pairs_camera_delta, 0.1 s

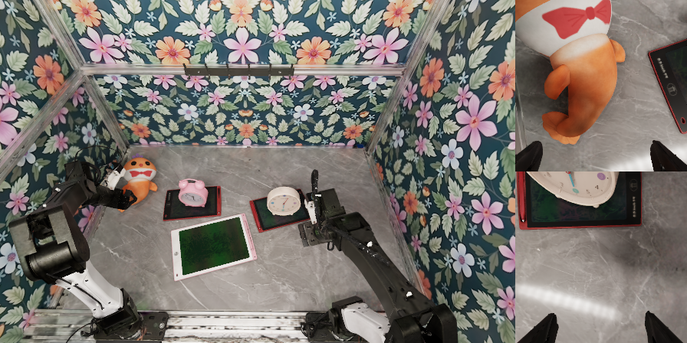R 177 193 827, -10 27 96, 97 -20 16, 72. L -492 93 952, 15 14 98, 97 19 -17, 90. Camera 898, 0 -63 -78

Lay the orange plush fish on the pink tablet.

R: position x=+0 y=+0 z=+0 rotation rx=+0.1 ry=+0.1 rz=+0.0 grip=+1 | L: position x=-2 y=+1 z=+12 rotation rx=-0.1 ry=-0.3 rz=-0.4 grip=+2
